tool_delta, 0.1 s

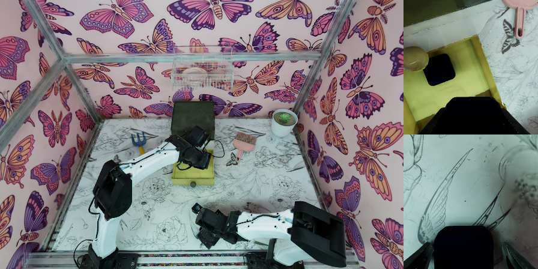R 20 892 240, -29 92 26, 66 0 75, 83. L -12 784 494, 27 90 34, 92 -14 -36, 59. Camera 907, -1 77 64, 100 1 0

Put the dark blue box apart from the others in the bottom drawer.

R504500507500502501501 L492502551494502497459
